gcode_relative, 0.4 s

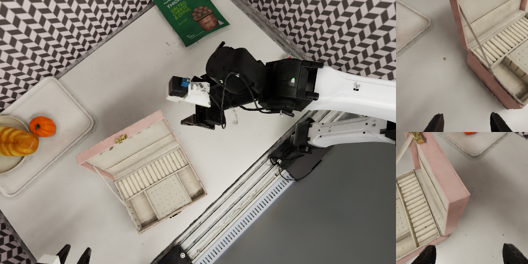R 285 -68 242, 46 59 -67, 75 -66 -6, 60. L 208 345 197, 51 -60 -62, -76 -65 1, 43. Camera 155 17 752, 13 -13 -98, -67 -74 1

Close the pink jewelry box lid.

T1 G91 G1 X5.9 Y0.3 Z1.3 A0.1 B0.0 C0.6 S60.0
T2 G91 G1 X-0.3 Y0.6 Z-1.6 A0.6 B0.0 C-0.3 S43.9
